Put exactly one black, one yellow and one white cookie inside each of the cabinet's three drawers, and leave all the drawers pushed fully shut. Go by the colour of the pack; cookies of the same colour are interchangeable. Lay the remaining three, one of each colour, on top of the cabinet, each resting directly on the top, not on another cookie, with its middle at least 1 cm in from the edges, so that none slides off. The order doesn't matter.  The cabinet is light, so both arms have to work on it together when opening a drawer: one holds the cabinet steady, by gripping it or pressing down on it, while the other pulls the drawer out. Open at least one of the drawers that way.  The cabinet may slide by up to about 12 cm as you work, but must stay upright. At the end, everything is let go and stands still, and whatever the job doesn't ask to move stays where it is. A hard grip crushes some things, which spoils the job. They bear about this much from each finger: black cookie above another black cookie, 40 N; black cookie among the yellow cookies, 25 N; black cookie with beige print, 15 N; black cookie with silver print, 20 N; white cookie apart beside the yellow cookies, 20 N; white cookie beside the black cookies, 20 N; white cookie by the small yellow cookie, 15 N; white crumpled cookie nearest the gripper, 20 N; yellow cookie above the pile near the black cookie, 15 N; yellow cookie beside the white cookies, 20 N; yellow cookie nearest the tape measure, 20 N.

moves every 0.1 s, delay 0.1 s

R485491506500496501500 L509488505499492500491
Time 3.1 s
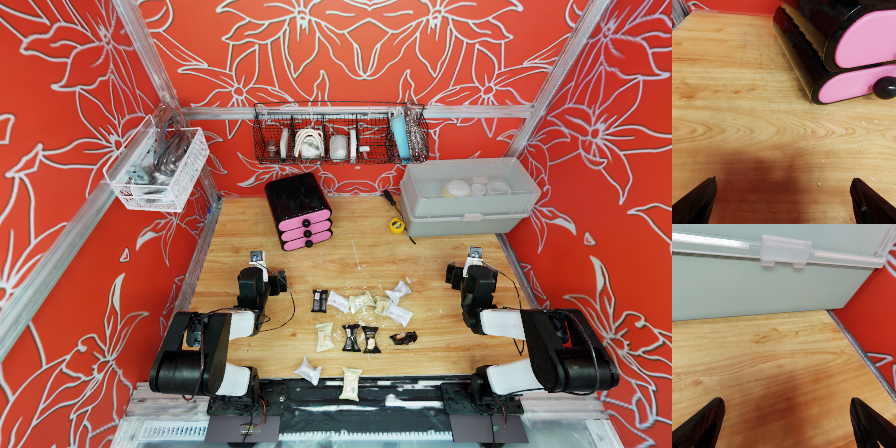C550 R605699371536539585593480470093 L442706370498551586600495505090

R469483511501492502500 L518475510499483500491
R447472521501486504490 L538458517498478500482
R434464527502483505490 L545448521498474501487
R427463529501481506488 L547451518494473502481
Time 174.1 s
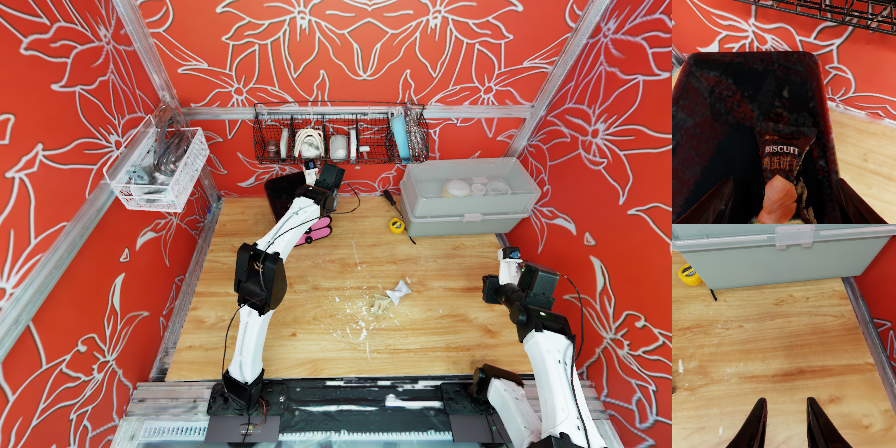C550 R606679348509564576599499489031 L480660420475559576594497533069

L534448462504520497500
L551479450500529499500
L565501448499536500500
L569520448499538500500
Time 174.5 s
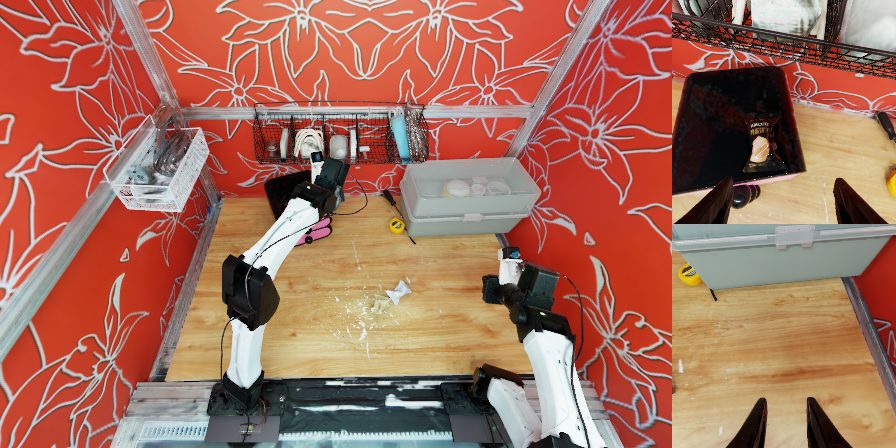C550 R606679348509564576599499489031 L491654406493561579599498511069

L569525451500538499500
L567525452502537498500
L566523452503536497500
L565524451504536496500
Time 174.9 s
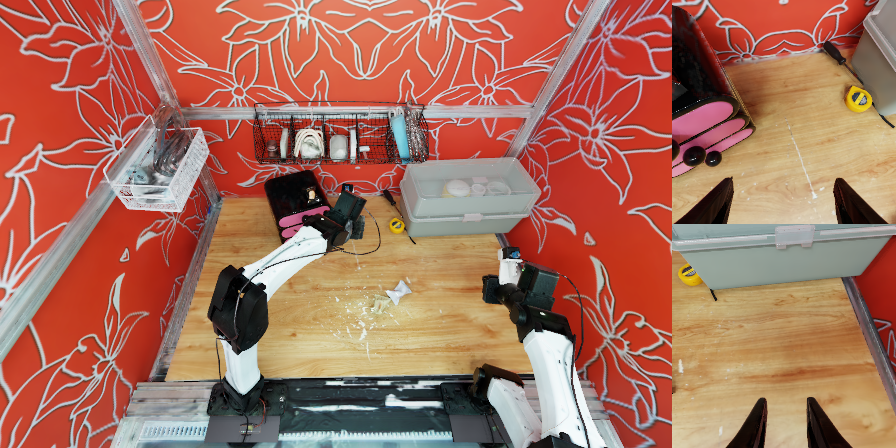C550 R606679348509564576599499489031 L510672387519567571596501473069

L565525451504535495500
L564526451504535495495
L564525452504534494495
L563526452504534493500
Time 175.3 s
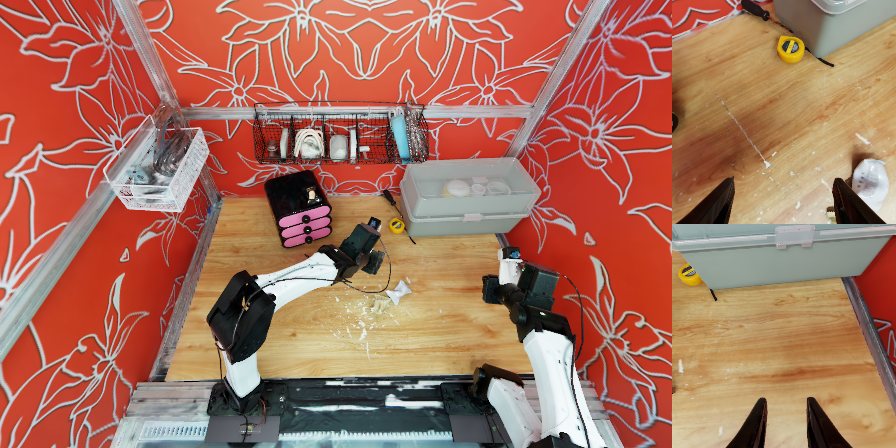C550 R606679348509564576599499489031 L530688367544569557579501438064

L562532452504534494500
L546540458500527498500
L531543464497520502500
L517525479498511501500
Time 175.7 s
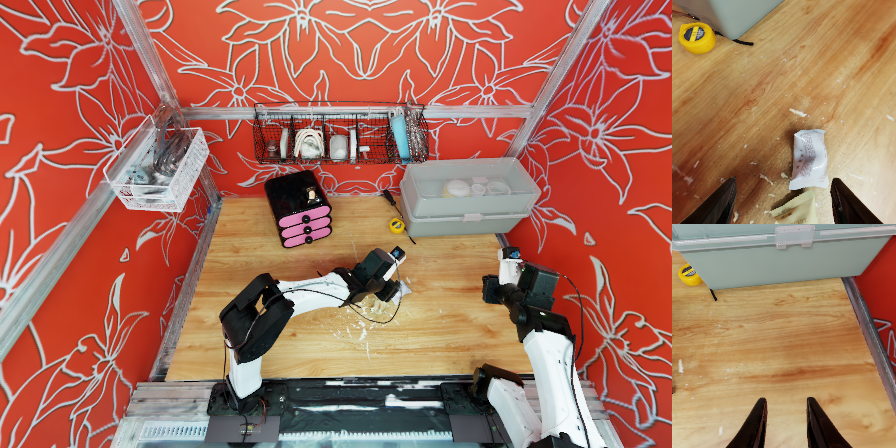C550 R606679348509564576599499489031 L541700354556571543561500421064

L511509491500506499500
L508499498501503497500
L506498500501502497500
L505499499500502498500
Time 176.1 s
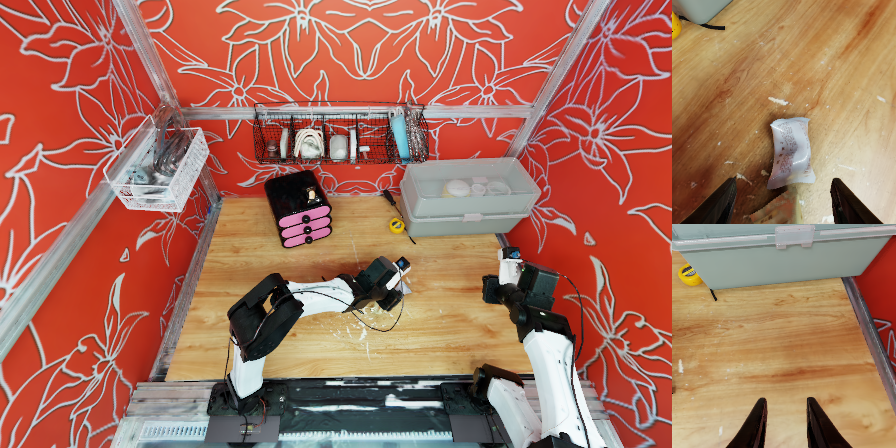C550 R606679348509564576599499489031 L542703352557571541559501419064

L504500499
L503501499
L503501499
L502502499
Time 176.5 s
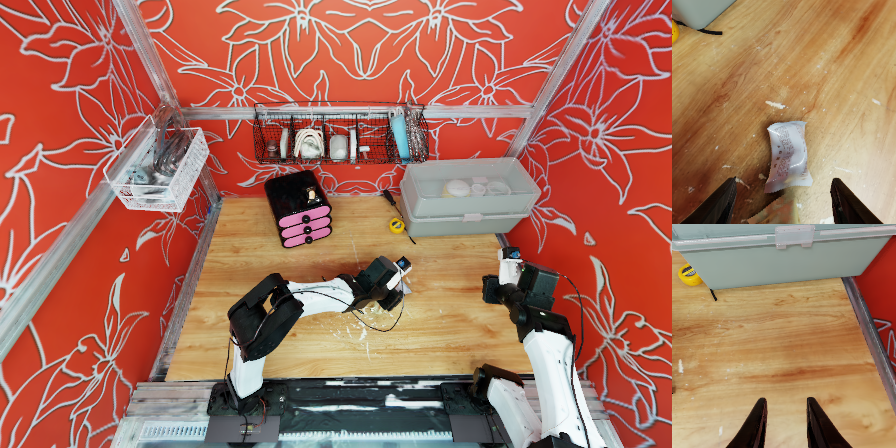C550 R606679348509564576599499489031 L543702352558570540557500418064

L501501500
hold
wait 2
L509505505501496498500
L517512511502492497500
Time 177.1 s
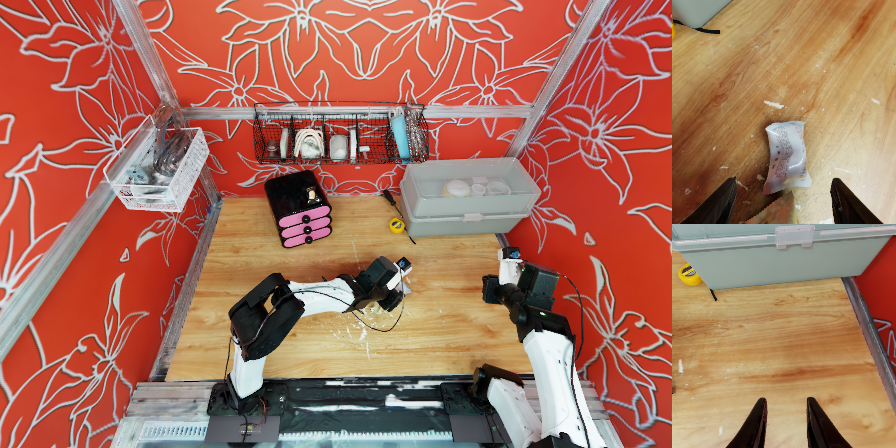C550 R606679348509564576599499489031 L544704352558571540557499418064

L519518511502492496500
L518517512503493495500
L509516509502495497495
L502518507501496499495
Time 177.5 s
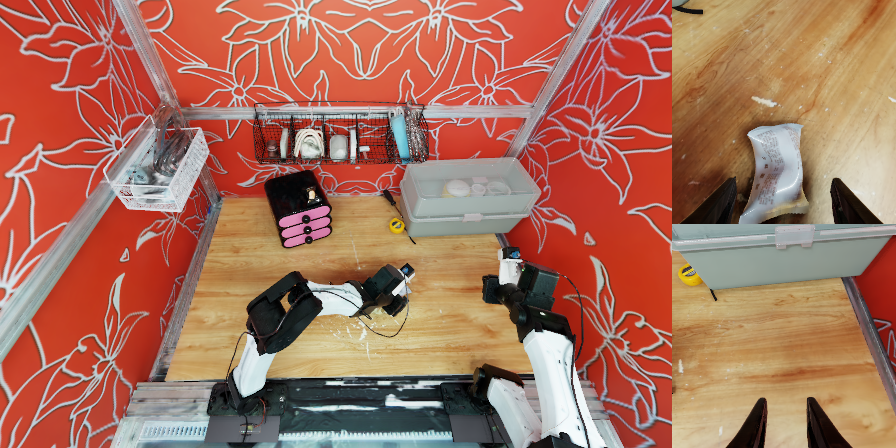C550 R606679348509564576599499489031 L548714352557571541560499420061

L500512504500497500495
L499506504500497499495
L498501503501497499495
L498499503501497499495
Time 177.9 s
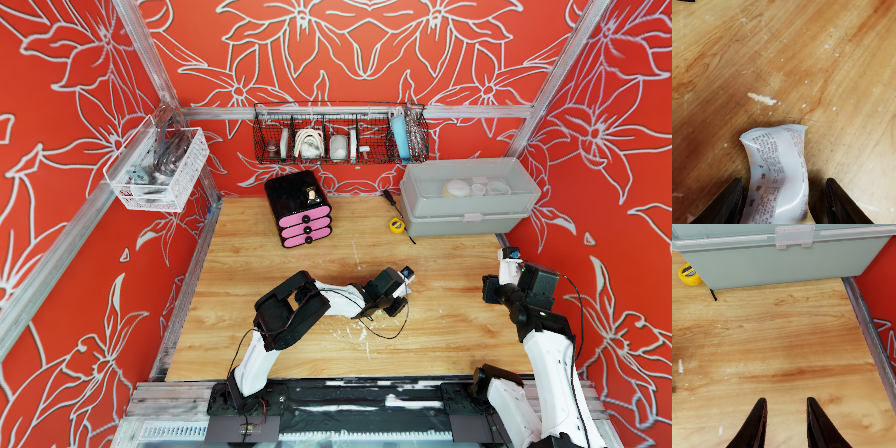C550 R606679348509564576599499489030 L549716353557571542560499420055

L497501502500497500495
L497501502500497500495
L497501502500498500495
L497501501500498500495
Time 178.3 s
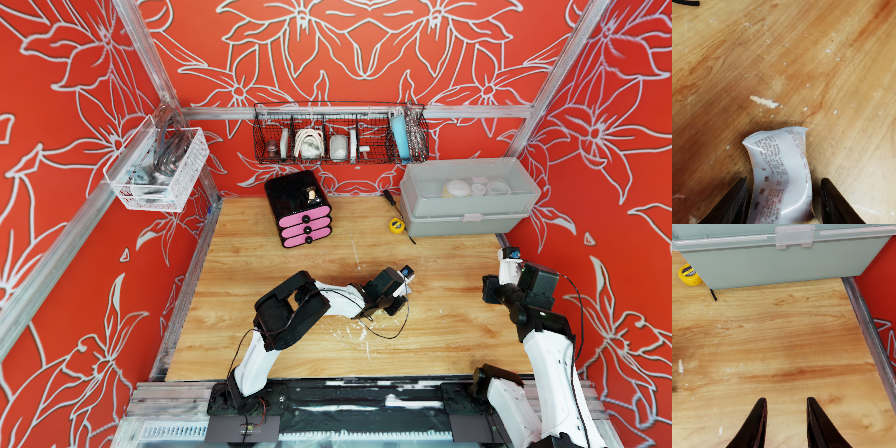C550 R606679348509564576599499489030 L548716353557570543561499421048

L498501501500499500495
L499500501500499500495
L500499501500500500495
L500499501500500500495
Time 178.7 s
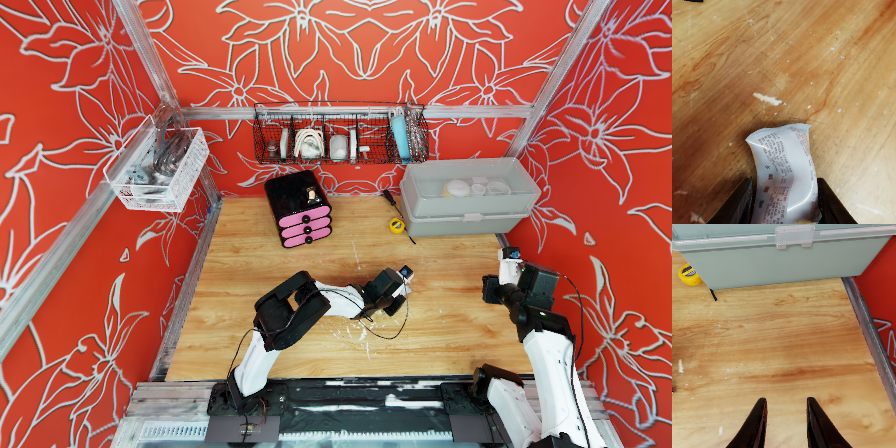C550 R606679348509564576599499489030 L548717353556570543562499421041

L500499500500500500495
L500499500500500500495
L500499500500500500495
L500499500500500500509
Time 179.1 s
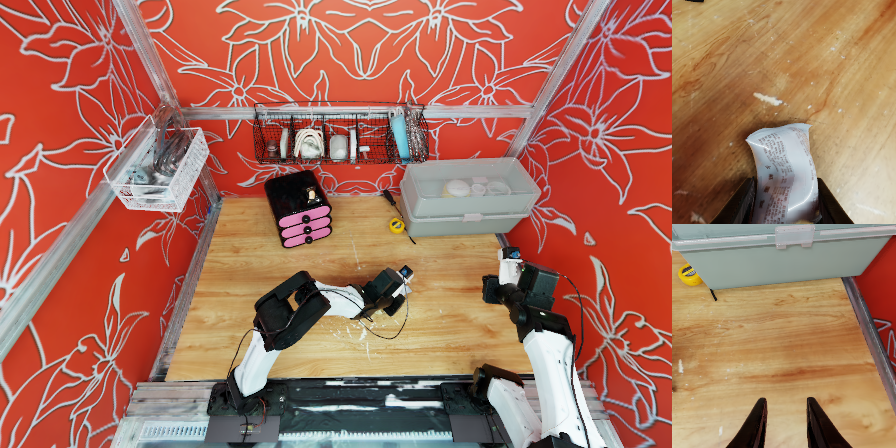C550 R606679348509564576599499489030 L548717353556570543562499421039

L500487500
L499474500
L500465500
L501456501
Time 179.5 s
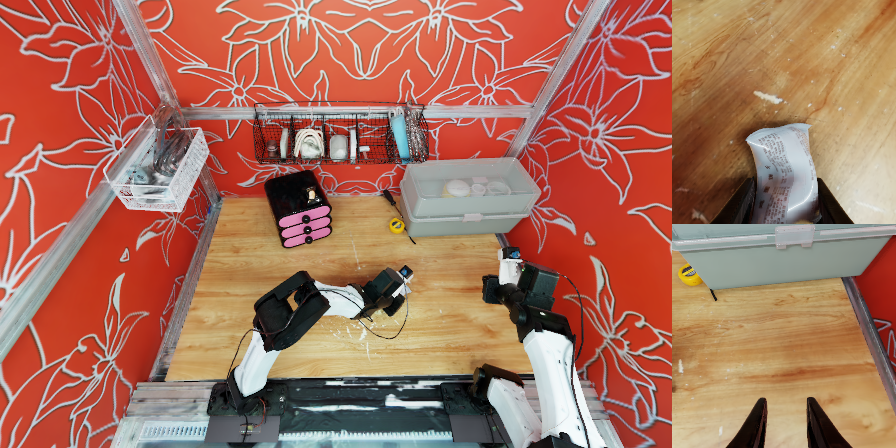C550 R606679348509564576599499489030 L547716353555572542562499421039

L504459502
L504468502
L502479501
L501485501
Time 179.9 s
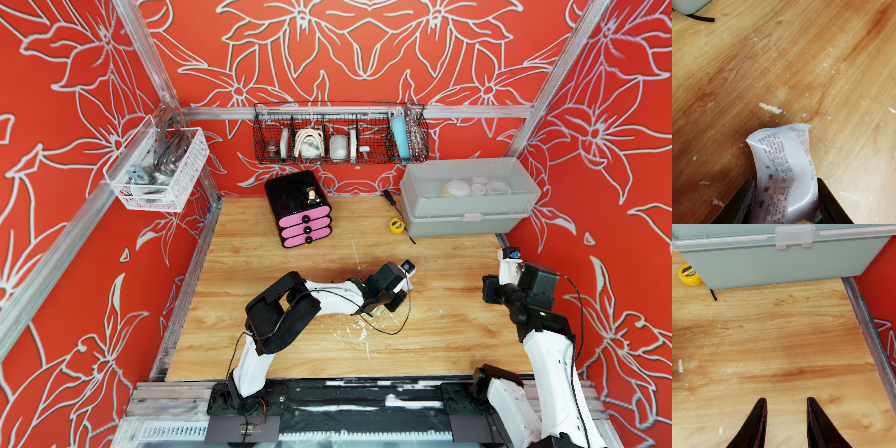C550 R606679348509564576599499489030 L547710353555572542562499421039

L503483502
L504482503
L504482503502500497500
L504484503502500497500
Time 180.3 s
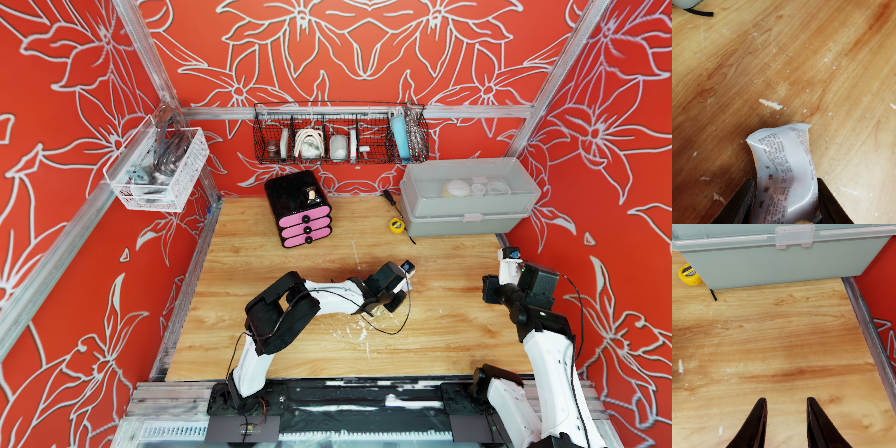C550 R606679348509564576599499489030 L548707353555571543562499421039

L502490501
L501498500
L500503500
L499503500
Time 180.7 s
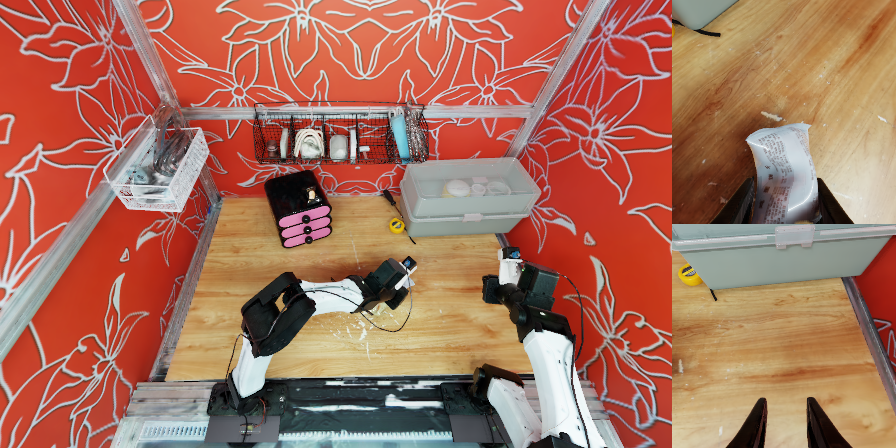C550 R606679348509564576599499489030 L548705353557570543562499421039

L499503500
L500503499
L500503499
L499503500
L499503500
L499503500
L500502499
L493479501501501500500
L487456502502501499500
L468439510504501497500
L453428519506502494500
L437438526507501495500
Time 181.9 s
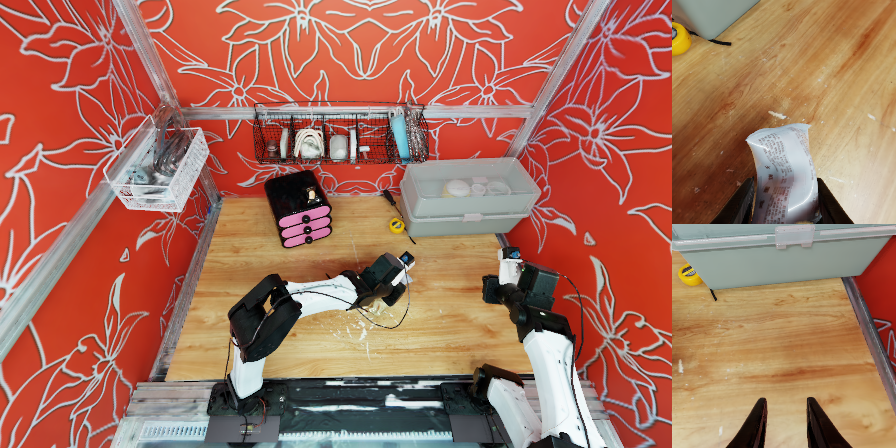C550 R606679348509564576599499489030 L539685358559564548563500423039

L428460524505502498500
L429480520502504502500
L432487519501505502500
L434487522502506502500
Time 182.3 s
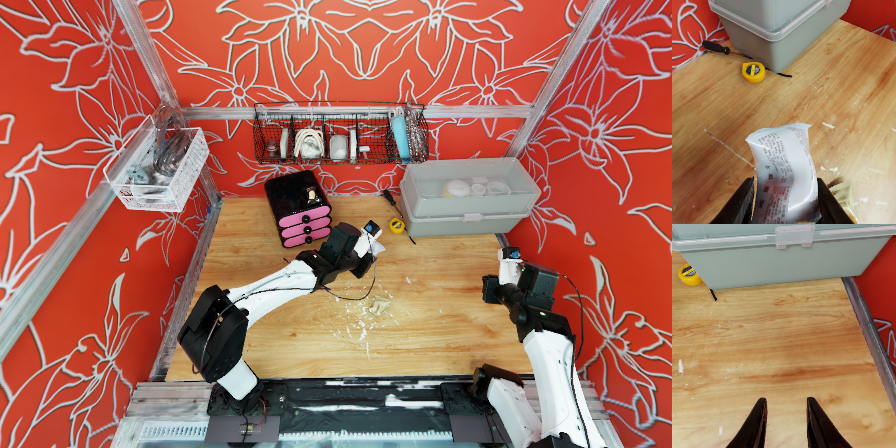C550 R606679348509564576599499489030 L517674369558560555567502426039

L434485524503506501500
L436485527504506500500
L439483530505506499500
L442477536508506498500
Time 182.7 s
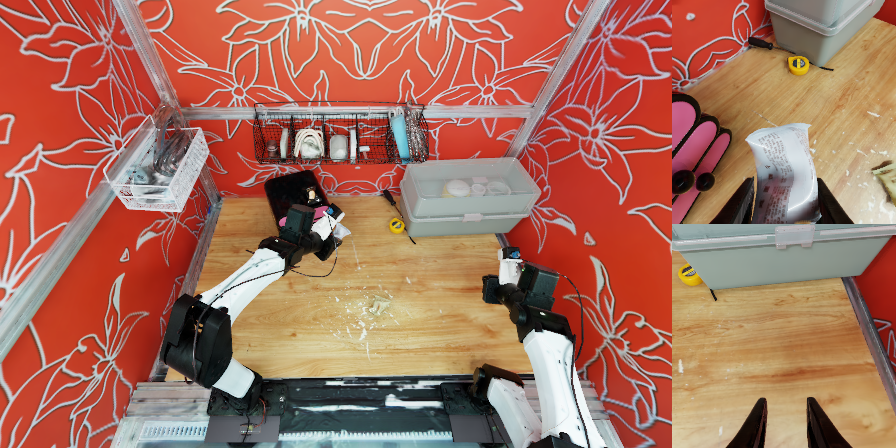C550 R606679348509564576599499489030 L491670381555560559571505429039

L444474541511506498500
L444482546511505498500
L444490547510505499500
L445493551510504499500
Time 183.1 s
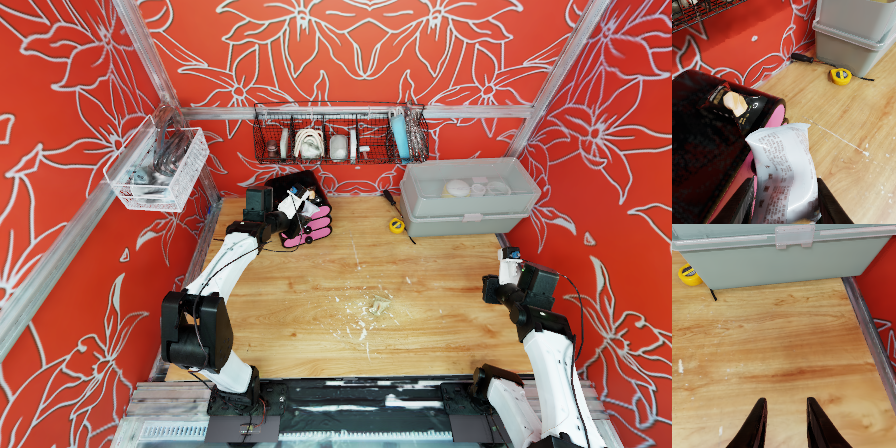C550 R606679348509564576599499489030 L469662397553552567574512433039

L445491554512504499500
L447492555513503499500
L448494555513502499500
L465499548511502499500
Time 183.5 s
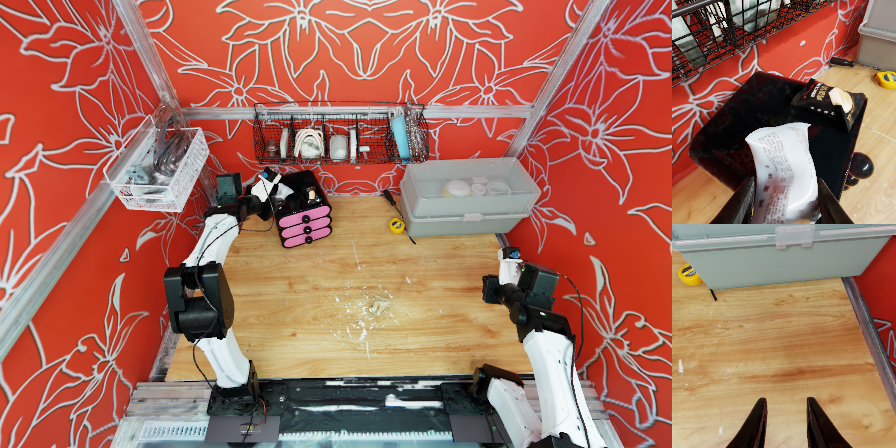C550 R606679348509564576599499489030 L448661416549545574577518438039

L480502541508502499500
L503506532505503499500
L516508529504503499500
L525512525502504499500
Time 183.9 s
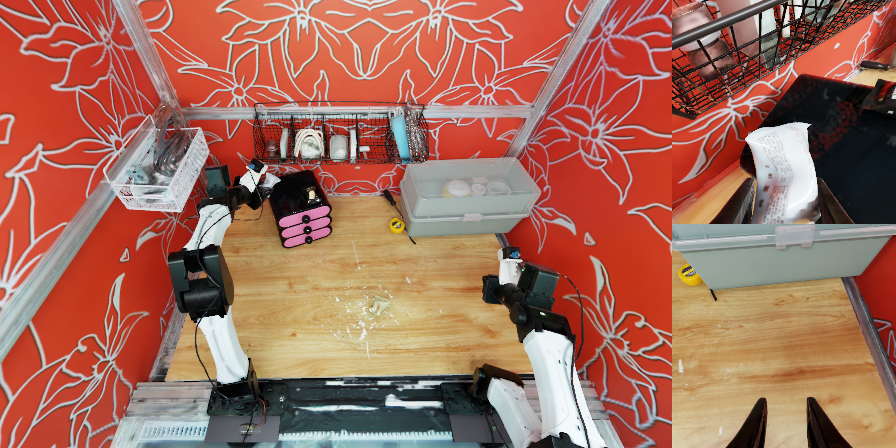C550 R606679348509564576599499489030 L442662427548541578578522441039

L528515523501504499500
L519513517
L508509510
L501504507
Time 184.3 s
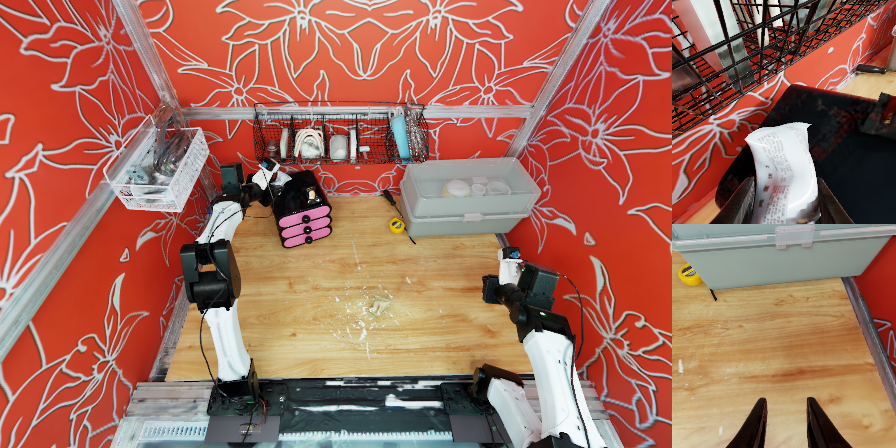C550 R606679348509564576599499489030 L450665431551541576575521438039

L500502506
L500503505
L500504505
L501505504
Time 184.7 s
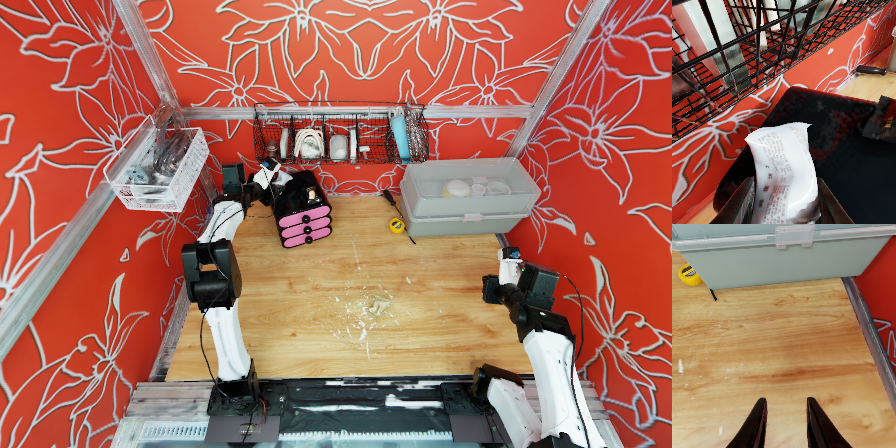C550 R606679348509564576599499489030 L449665432551540576576522438039

L501504503
L501502501
hold
hold
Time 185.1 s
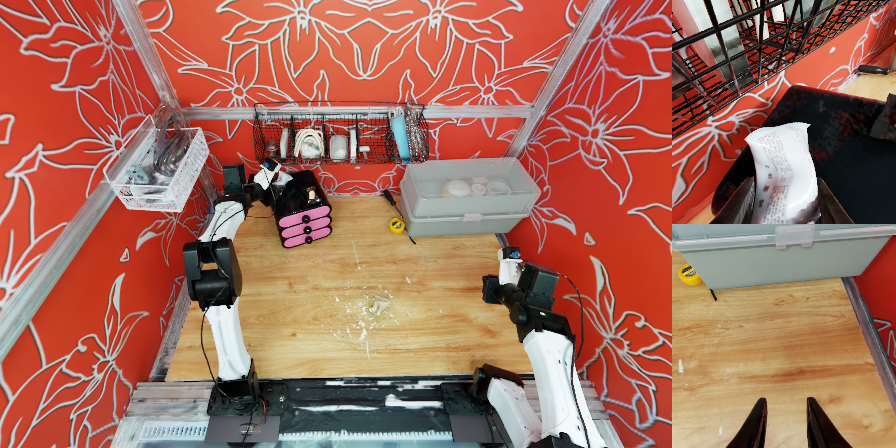C550 R606679348509564576599499489030 L449666433551540576576522438039

hold
L501499499500501499529
L501500499500500499529
L500500499500500500516
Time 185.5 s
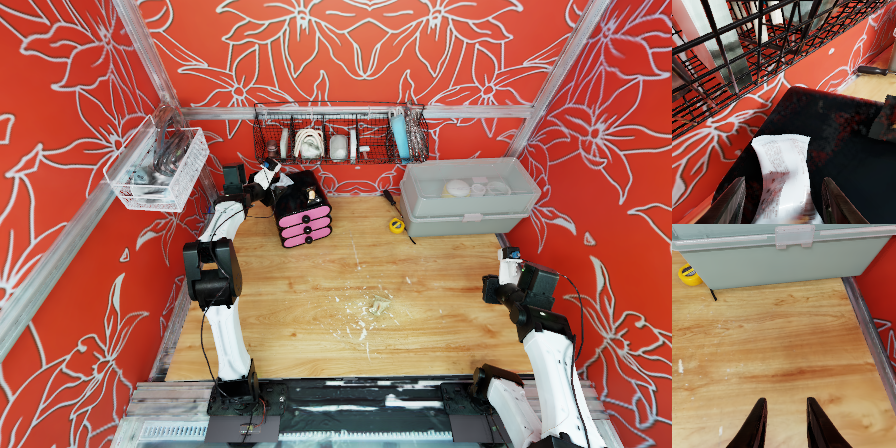C550 R606679348509564576599499489030 L450666433551539576576522438068

hold
hold
L500502499
L496481492
L493459485
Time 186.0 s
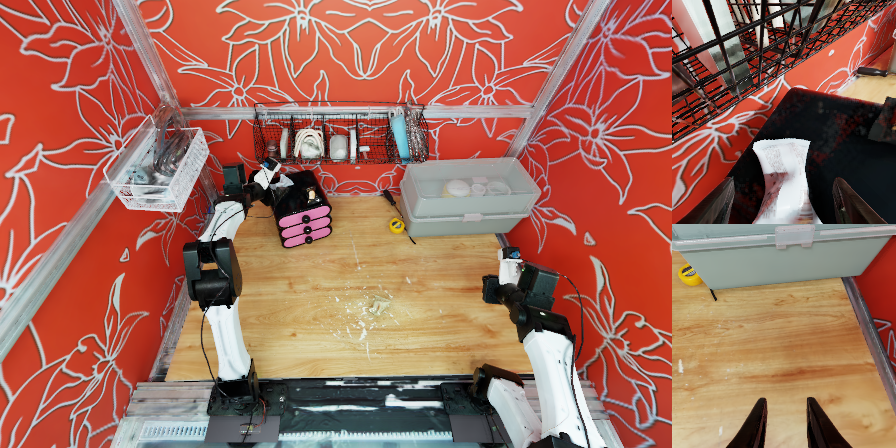C550 R606679348509564576599499489030 L450666433551539576576521438068

L497452472499499500500
L501447460498498500500
L516460437493497500500
L528480422486495500500
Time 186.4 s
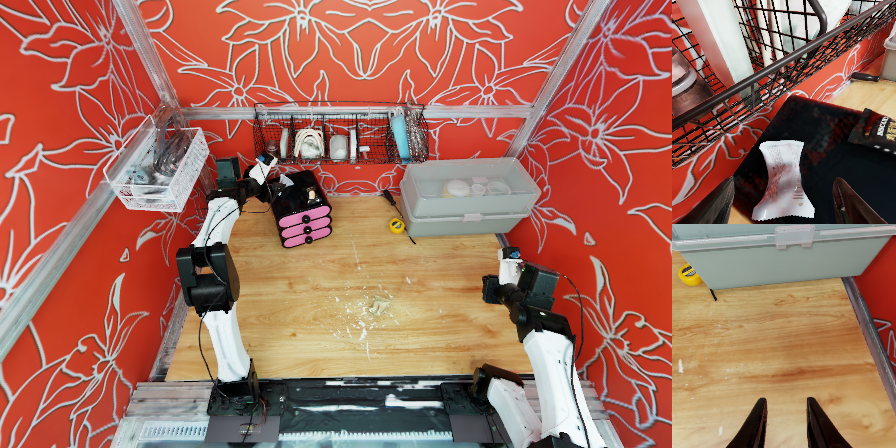C550 R606679348509564576599499489030 L450652421550541576577519439068

L536505414480493499500
L544518415477493499500
L544528419477491500500
L540532423477489501500
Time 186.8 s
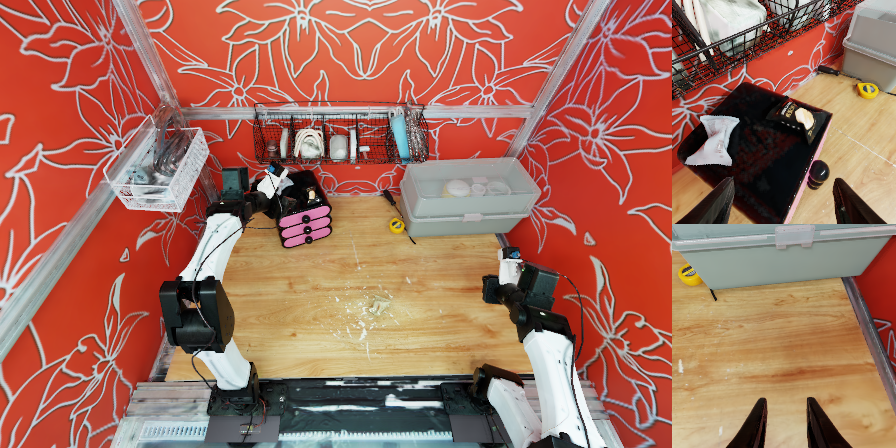C550 R606679348509564576599499489030 L465654398550553569578507438068

L541535428480488501500
L542536433482487502500
L545539440485486503495
L546541446487485503495
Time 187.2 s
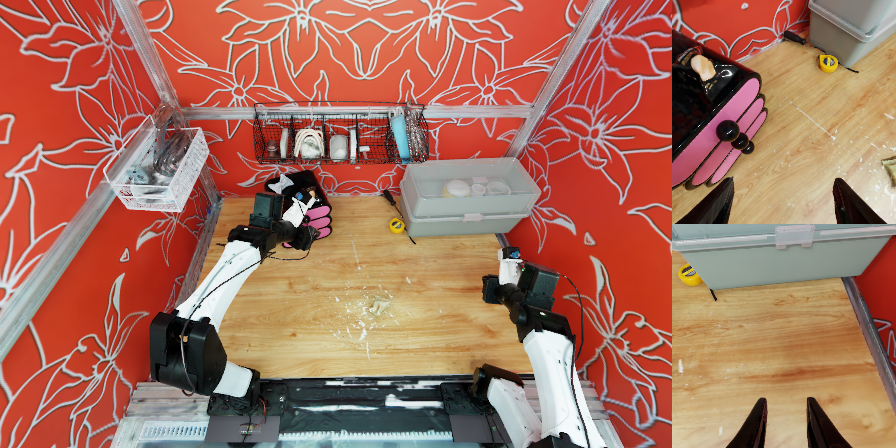C550 R606679348509564576599499489030 L484665375547566559580496440066

L548544452489485504500
L549543458493484503500
L551543464496485504500
L552548468497485504500
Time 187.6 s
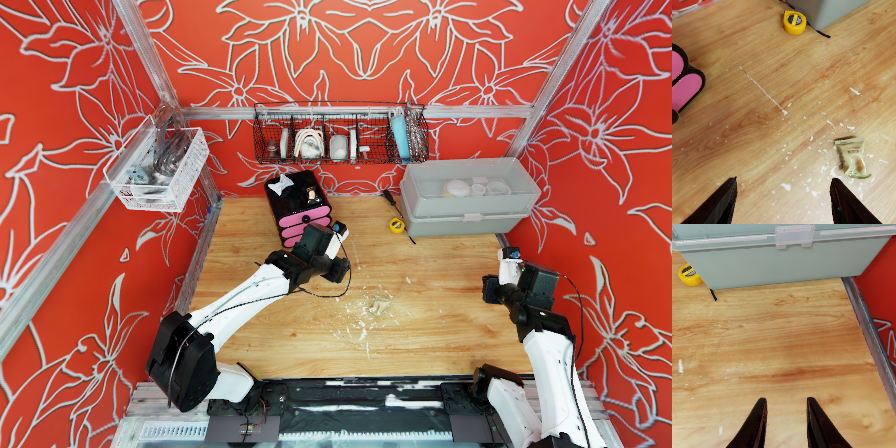C550 R606679348509564576599499489030 L506679356543574551582492443063

L551554470497485506500
L550555470497485506500
L541545474499489507500
L536532479500494506500
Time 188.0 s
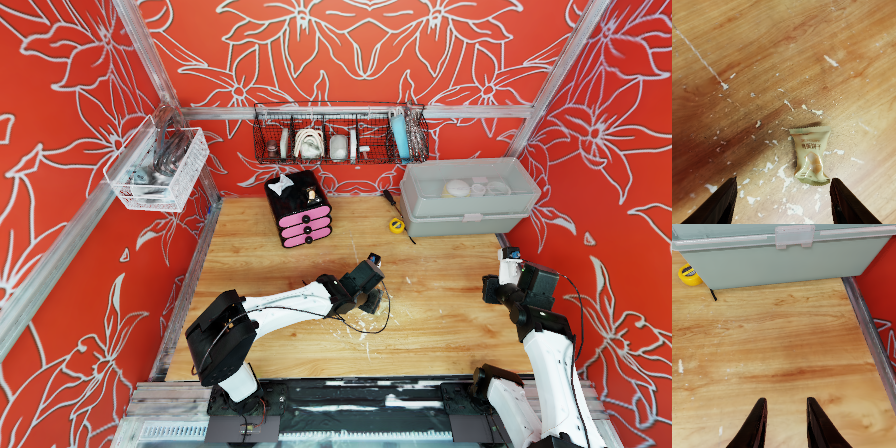C550 R606679348509564576599499489030 L525701342533583545585495447063

L520509494503495503500
L507497503504495501500
L497494508505495501500
L495495507504496501500
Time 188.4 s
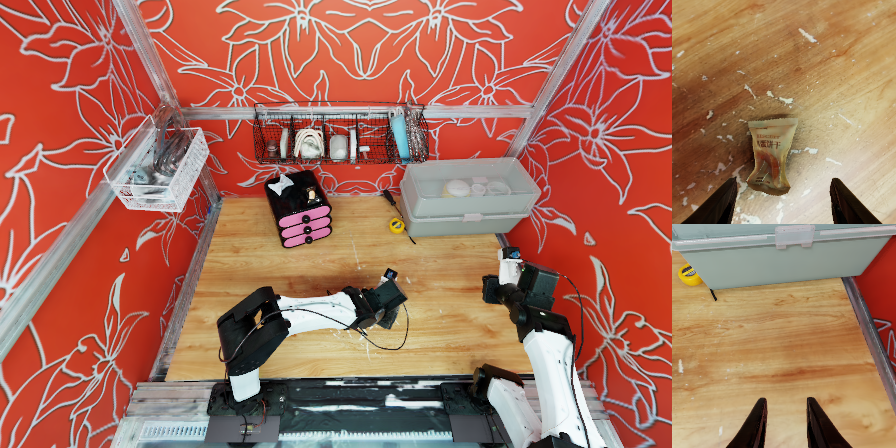C550 R606679348509564576599499489030 L532704338532583545585496448063

L495495507504496502500
L494496506504497502500
L495496505503497502500
L496498503502499502500
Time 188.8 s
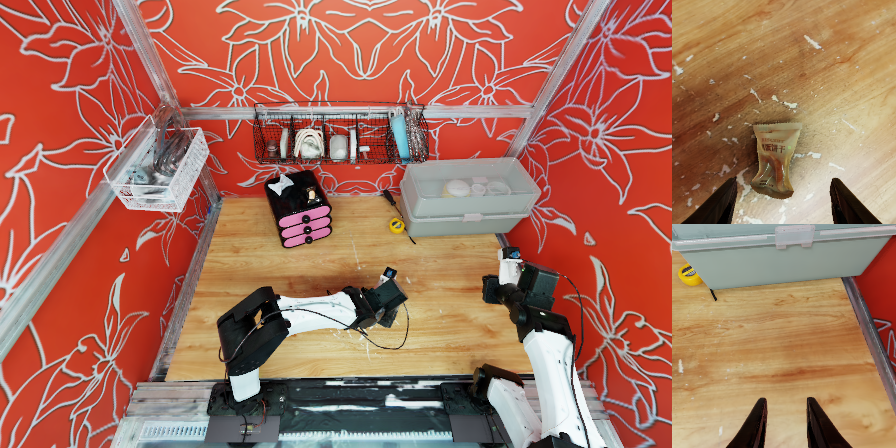C550 R606679348509564576599499489030 L531703340530582548586498450063

L497498501
L498499500
hold
hold
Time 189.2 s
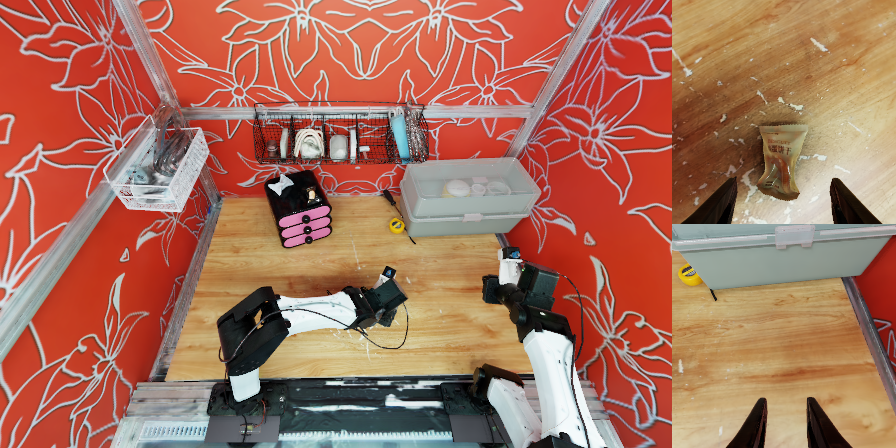C550 R606679348509564576599499489030 L531703340529582549587499450063

hold
hold
L509504507502508497500
L518509515504515494500
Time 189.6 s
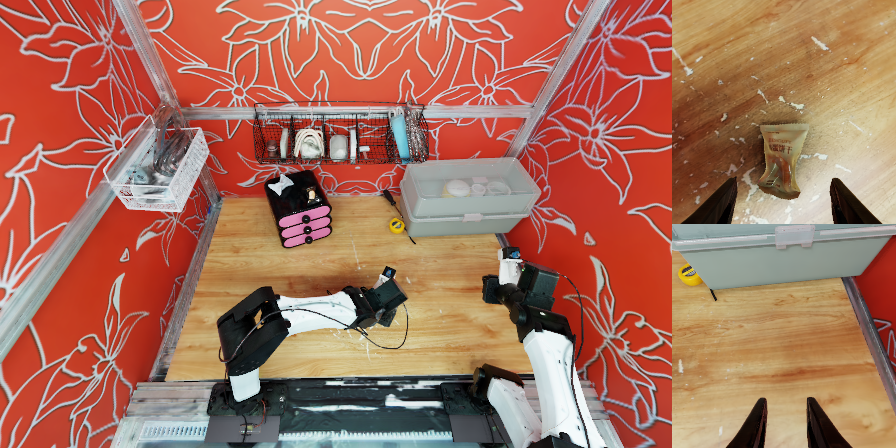C550 R606679348509564576599499489030 L531703340529582549586499449063

L516519516503514494500
L510533512501510497500
L500544500498506502495
L494547493495503505495
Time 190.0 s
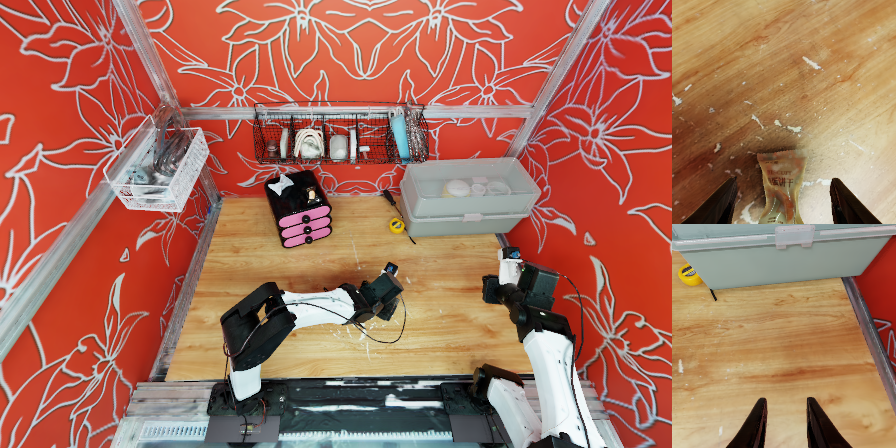C550 R606679348509564576599499489030 L533708345536579549582498442061

L493534492496502503495
L496522494497502501495
L498514496498502500495
L500511497498502500495
